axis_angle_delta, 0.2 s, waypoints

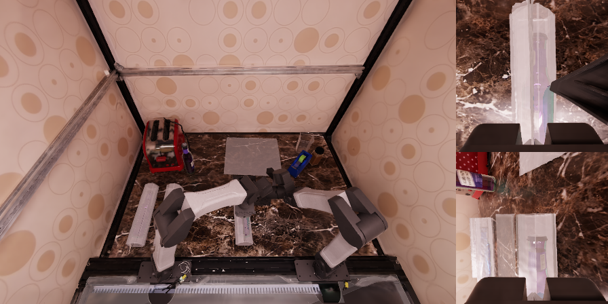R 258 -38 56, 25 78 -57, -2 -58 -81, 0. L 187 -4 75, 26 2 -97, 1 -100 -2, 3. Camera -125 62 876, 64 -1 -77, -1 -100 0

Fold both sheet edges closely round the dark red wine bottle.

right position: -0.1 0.0 -0.3; rotation: 0.10 0.84 0.53 0.6
left gripper: 0.0
